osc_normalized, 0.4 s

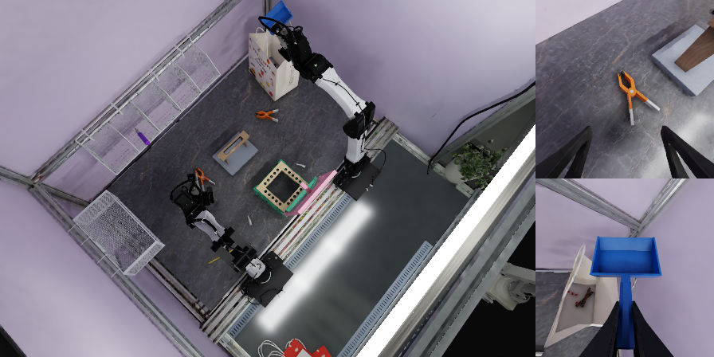R 508 -412 387, 75 -54 -39, -29 -79 54, 15. L 434 226 72, 51 -44 -73, -65 -76 1, 84. Camera -11 290 1498, 18 -20 -96, -74 -67 0

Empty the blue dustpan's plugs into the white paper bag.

[0.000, -0.002, -0.005, 0.017, -0.011, -0.006, 1.00, 0.000, 0.000, 0.000, 0.000, 0.000, 0.000, -0.84]
